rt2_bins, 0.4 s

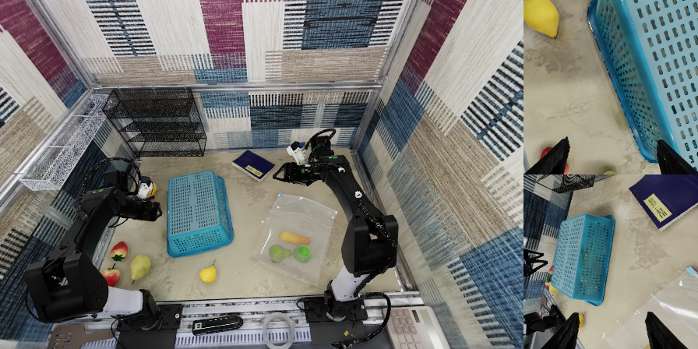R 393 -154 223, 32 72 -62, 30 -70 -65, 60. L 319 344 139, 34 -7 -94, -17 -99 1, 79. Camera -110 -75 883, 62 -1 -79, -4 -100 -2

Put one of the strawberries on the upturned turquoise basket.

0 128 128 128 128 128 128 89 128 128 128 128 128 128 33
